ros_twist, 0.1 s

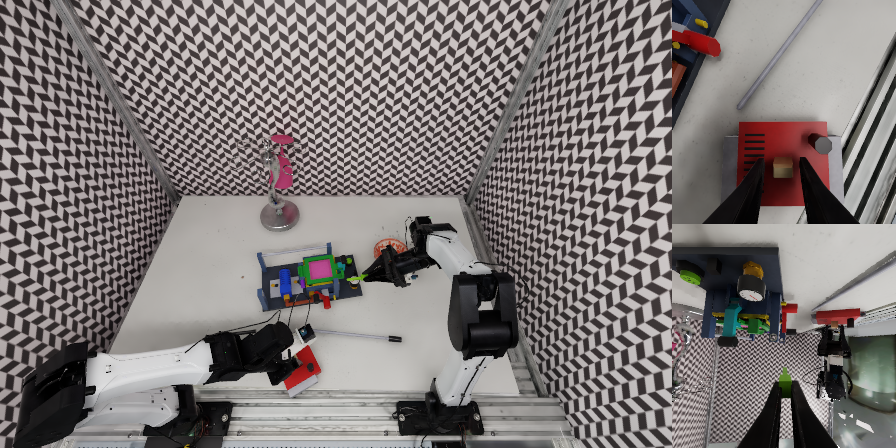R 307 -142 153, -7 87 -49, -99 -11 -6, 11. L 128 52 48, 26 -44 -86, -87 -50 -1, 36. Camera -107 -60 880, 63 0 -77, 0 -100 -1

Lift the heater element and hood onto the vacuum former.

right_twist: {linear: {x: 0.000, y: 0.000, z: 0.000}, angular: {x: 0.00, y: 0.00, z: 0.00}}
right_gripper: {position: 0.000}
left_twist: {linear: {x: 0.005, y: -0.002, z: 0.004}, angular: {x: -0.01, y: -0.03, z: 0.00}}
left_gripper: {position: 0.036}
